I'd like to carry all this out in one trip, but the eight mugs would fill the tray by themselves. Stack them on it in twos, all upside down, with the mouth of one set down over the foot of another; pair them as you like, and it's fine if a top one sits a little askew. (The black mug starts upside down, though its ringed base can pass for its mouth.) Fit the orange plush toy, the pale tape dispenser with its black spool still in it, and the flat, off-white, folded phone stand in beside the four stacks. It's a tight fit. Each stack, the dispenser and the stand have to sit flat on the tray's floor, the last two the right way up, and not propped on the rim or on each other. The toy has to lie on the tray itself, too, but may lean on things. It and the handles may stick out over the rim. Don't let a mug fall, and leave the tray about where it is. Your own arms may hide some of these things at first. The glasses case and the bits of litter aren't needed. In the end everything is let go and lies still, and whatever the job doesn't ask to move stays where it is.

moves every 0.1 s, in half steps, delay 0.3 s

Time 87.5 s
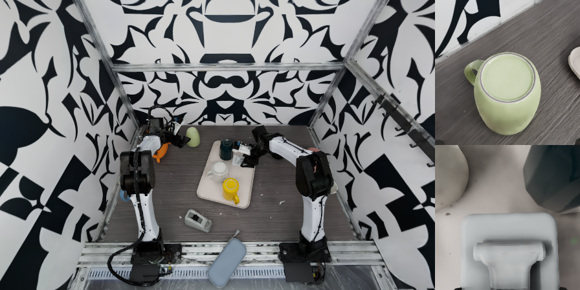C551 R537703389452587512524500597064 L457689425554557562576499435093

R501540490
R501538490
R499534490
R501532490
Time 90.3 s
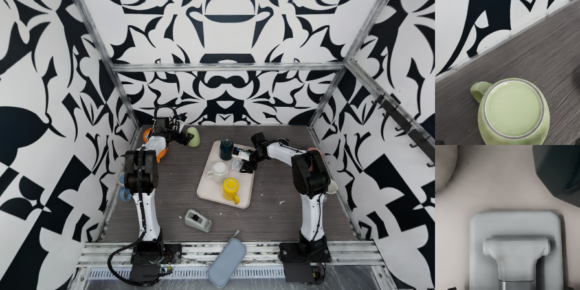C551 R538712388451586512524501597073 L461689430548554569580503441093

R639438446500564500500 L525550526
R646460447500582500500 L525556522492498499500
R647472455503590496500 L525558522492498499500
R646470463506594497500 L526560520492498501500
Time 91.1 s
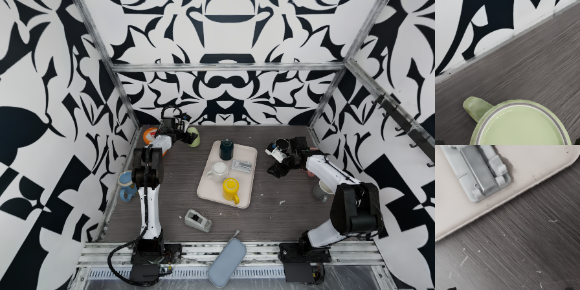C551 R574692373463585537572502569073 L466695437548555569581503442093

R638472438505600495509 L510544499492500499500
R632474431505600497509 L510546499492500499500
R630480419501600496510 L508540497492500499500
R627482410498600498506 L506524497
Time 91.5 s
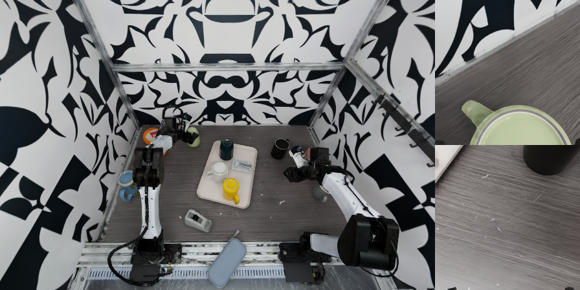C551 R592688365481583552594501533073 L466696438547555569581503442093

R619484411498594498507 L504504501
R611486412496590497505
R589492425497574495505
R571494437495560495500
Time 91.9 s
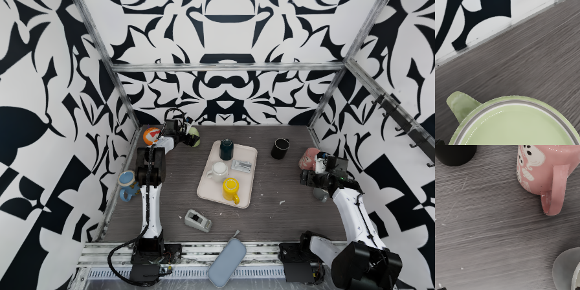C551 R612683354509581558598503480088 L467702438548557567581500442093

R548496456495540493500
R533496468495526493500
R523494479497516492500
R521492483497512492500
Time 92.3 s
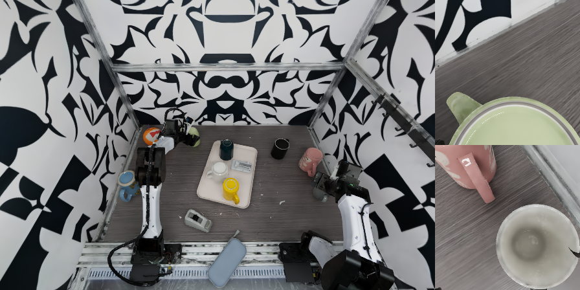C551 R623681345525581552587505450093 L467702438548557567581500442093

R520492485497510490500
R520492485497510490500
R516492488499508492500
R511494491499506494500
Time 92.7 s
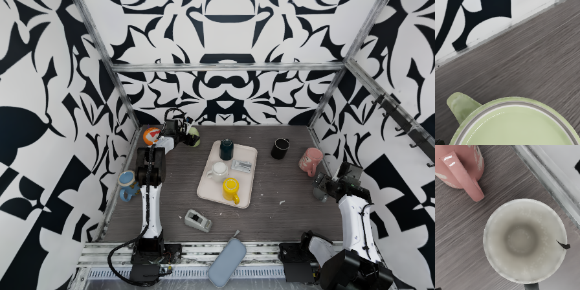C551 R625682343528582549583505444093 L467702438548557567581500442093

R506498497
hold
hold
hold
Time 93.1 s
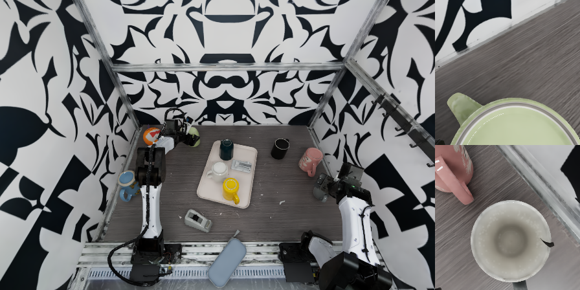C551 R627681342533582547581501441093 L467701438548557567581500442093

hold
L500500498500500500460
L500500500500500500460
L498500500500500500460
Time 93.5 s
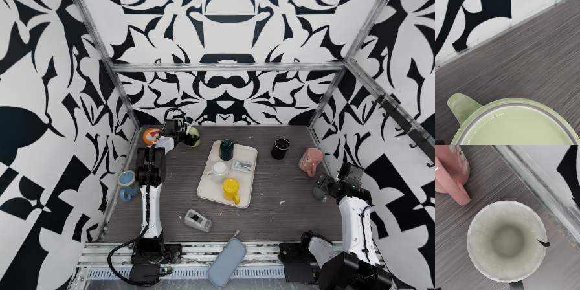C551 R627681341534581547580501440093 L467701438548557567581500442093

L498500500500500502460
L498500500500500502460
hold
hold
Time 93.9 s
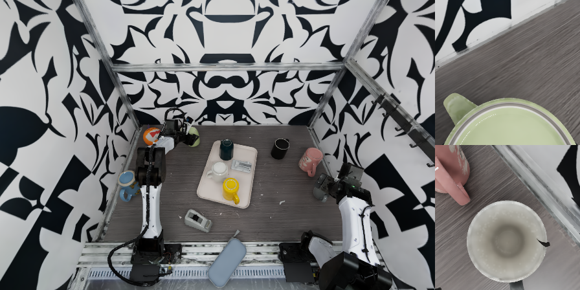C551 R627681341534581547580501440093 L468701438548557567582500442077

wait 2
L499462504506500501490
L503424510512502500490
L507382511512502498490
L515338512514502498490
L557330526525498493490
L598334536534496488490
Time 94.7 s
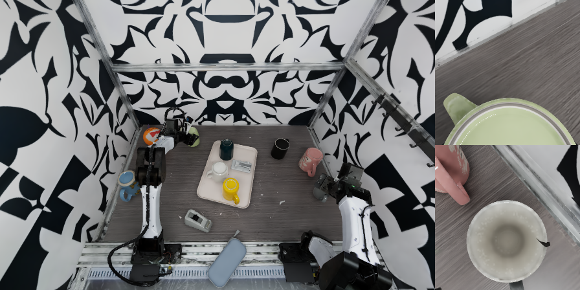C551 R627681341534582547580501440093 L467701438547559566582499443077

L632360540534494484490
L647380546535492481490
L640392555535488479490
L625416563533482478490
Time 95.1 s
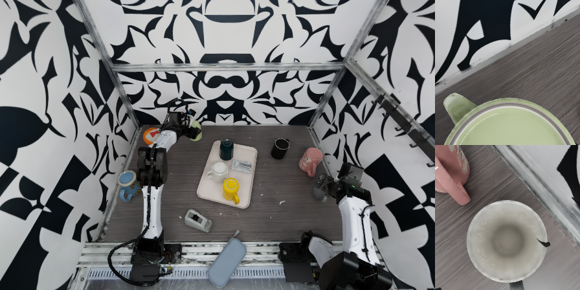C551 R627681341534582547580501440093 L472691441545558568583501444077

L616438556527478479490
L615444546525476479490
L615438514521476483490
L617430484516478486490
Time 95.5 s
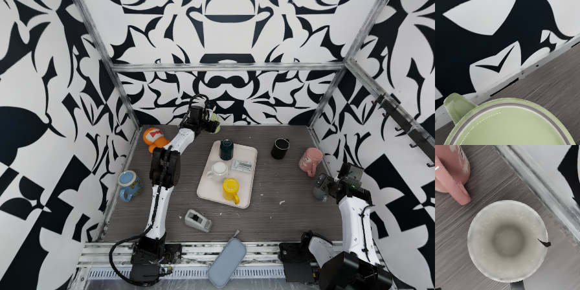C551 R627681341534582547580501440093 L500680446547547574584502445077

L604428448510480489490
L591432428503480492490
L574438413497478495490
L561426405494476497490
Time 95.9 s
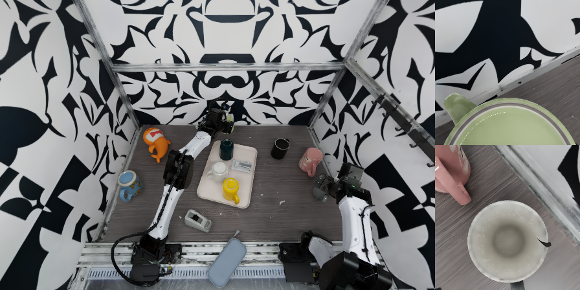C551 R627681341534582547580501440093 L521681445542545579588502452077

L560404403499474496490
L562394403499474494490
L549422420501476492490
L537450438501478490490
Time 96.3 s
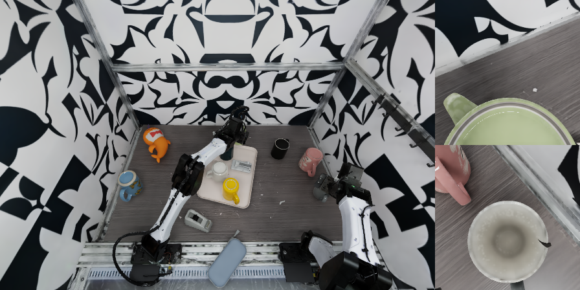C551 R627681341534582547580501440093 L537687428535556575590502456077

L508470473506480489490
L488482500510482489490
L475468519514484488490
L484438526518486484490
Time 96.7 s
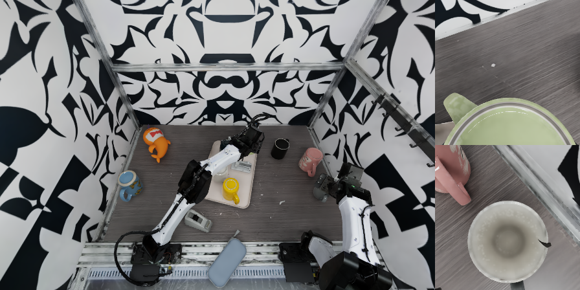C551 R627681341534582547580501440093 L550687412530562572591503459077

L492414531523488481490
L496406532523490479490
L496410530521490481490
L494412527521490483490
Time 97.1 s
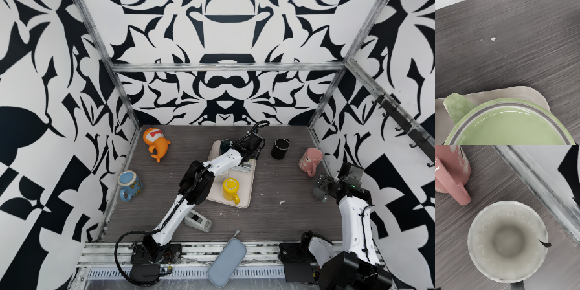C551 R627681341534582547580501440093 L548695409525566570592505462077

L495418524518492484490
L498428518516494486490
L500452512512496489490
L503486505
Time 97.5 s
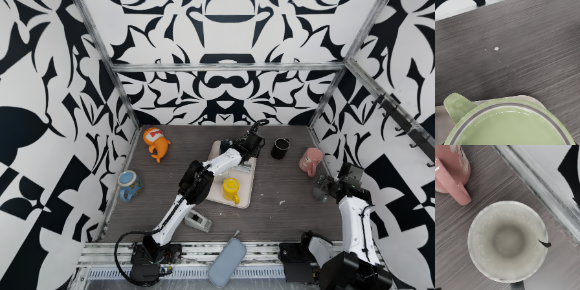C551 R627681341534582547580501440093 L548692411526563574594503465077

L502516498
L501530494493502505490
L503530494493502505490
L503524496495502505490
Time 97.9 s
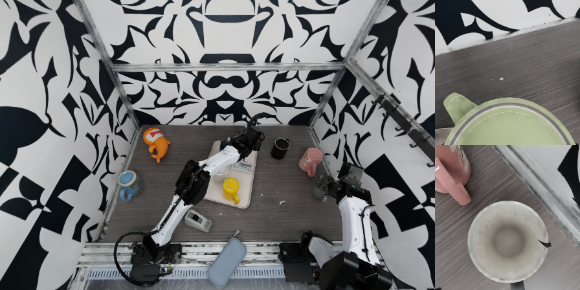C551 R627681341534582547580501440093 L548680414528554580595499468077

L503524496495502503490
L503522496495502503490
L503522496495502503490
L503520496495502503490
L505520497
L504518499
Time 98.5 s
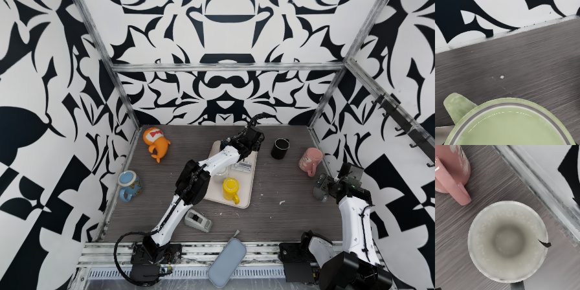C551 R627681341534582547580501440093 L548681414527555579595499468077

L504512499
L504504499
L504496499
L504492501
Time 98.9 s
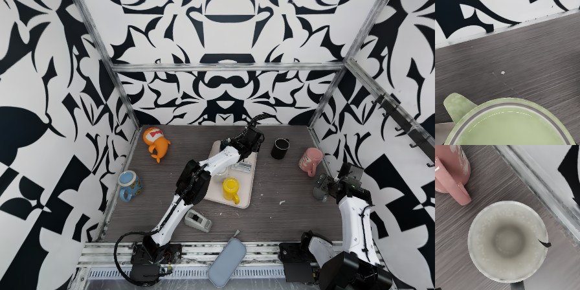C551 R627681341534582547580501440093 L547683414526557578595500468077

L502492500
L504516503
L505534505503502496490
L505540505
L504552503
L503548505
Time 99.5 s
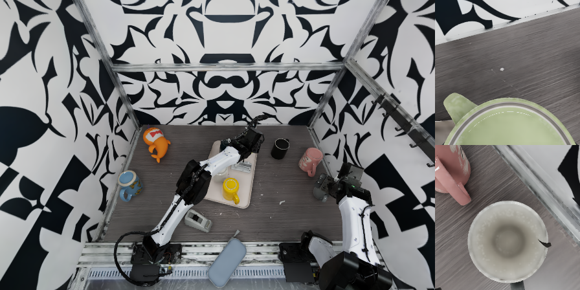C551 R627681341534582547580501440093 L548685413527557578594500467077

L503542505
L503534505
L500528502
L498524500
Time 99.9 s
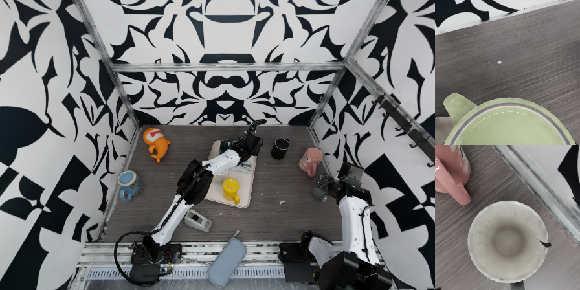C551 R627681341534582547580501440093 L548691413528558577594500466077

L498522498
L496520497
L498518498
L498510498
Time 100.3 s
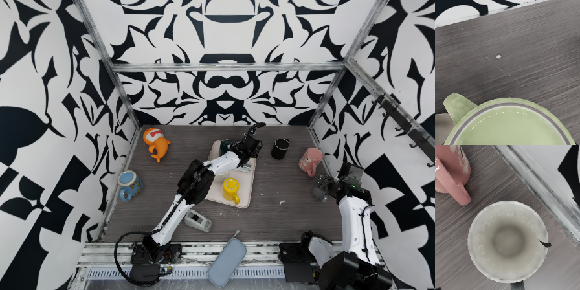C551 R627681341534582547580501440093 L548696413528557577594500466077

hold
hold
L502496502
hold
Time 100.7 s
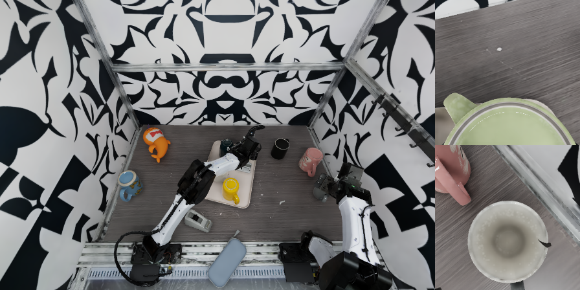C551 R627681341534582547580501440093 L547699412527558577594500466077

hold
hold
hold
L498494500
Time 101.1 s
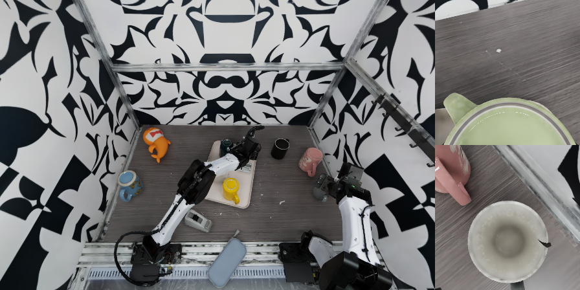C551 R627681341534582547580501440093 L548699413528557577594500466077

L500494500
R505516507 L500496500502500500514
R508534513 L500494500502500500514
R510546515 L498494502502498500512
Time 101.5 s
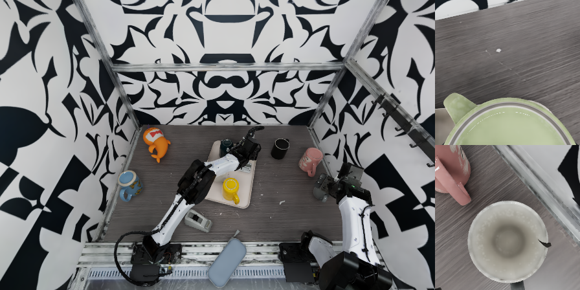C551 R627681341534582547580501440093 L548699413528556578594499466077

R510554515 L490506497
R512544516 L478492469493498505500
R512536518 L468474441493500505500
R512532516 L459450414493500505500
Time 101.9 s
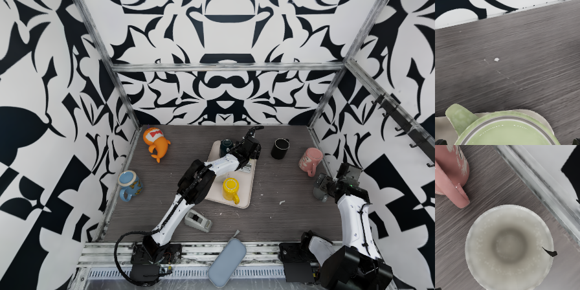C551 R628684343534582547580501441093 L549697414530553579594498466090

R512532514 L463428402
R513534512 L454424409480498481500
R513536512 L438434421462498465500
R511536512 L426452437444500450500
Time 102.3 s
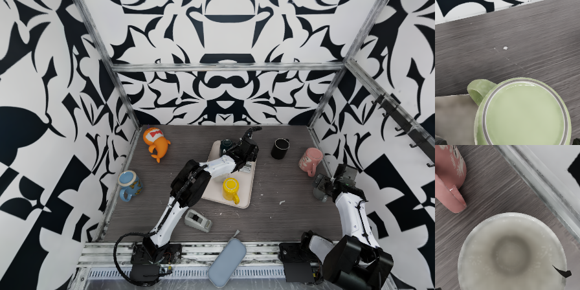C551 R630690346534582547580501440093 L543692406528555579594499467090

R511536512 L416470452433500442500
R511534512 L418484452426502437500
R513534512 L429492442420506437500
R507526507 L438490433418512432500
